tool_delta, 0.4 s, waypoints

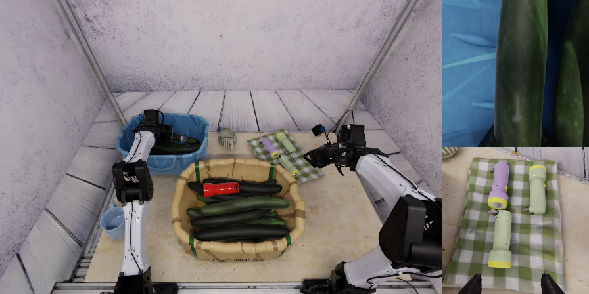R 360 629 515, -28 71 64, 90 -2 42, 48. L -251 729 718, 25 73 63, -16 67 -72, 31. Camera 803, 0 75 66, 100 1 0

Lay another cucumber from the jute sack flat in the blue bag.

R500500500500500500500 L509509517501505501490
